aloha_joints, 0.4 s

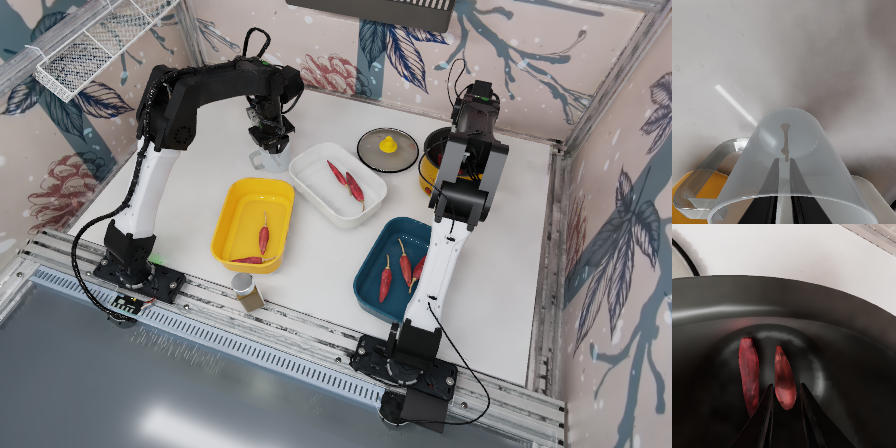R joints 0 132 113 -52 3 -18, 525 -310 67, 32 -5 -95, 28 -95 14, 29. L joints -20 133 112 -70 0 -72, 419 157 45, -3 1 -100, 80 -60 -3, 12. Camera -252 -246 842, 53 18 -83, 33 -94 0
[-0.346, 2.321, 1.950, -1.224, 0.006, -1.261, 0.12, 0.007, 2.304, 1.966, -0.906, 0.057, -0.314, 0.30]

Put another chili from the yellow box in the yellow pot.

[-0.340, 2.325, 2.205, -1.470, 0.006, -1.256, 0.12, 0.022, 2.309, 2.318, -1.242, 0.064, -0.292, 0.31]
